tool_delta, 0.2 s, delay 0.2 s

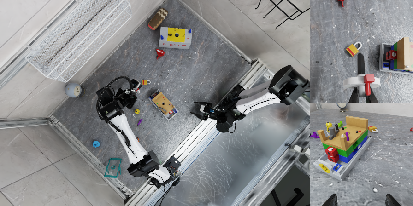R 229 856 34, -89 32 33, 35 0 94, 60. L -111 766 113, 41 77 49, 78 -2 -63, 11. Camera 928, 0 100 7, 100 0 0

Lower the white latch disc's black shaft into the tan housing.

R500500500500500500499 L525550495498494395489
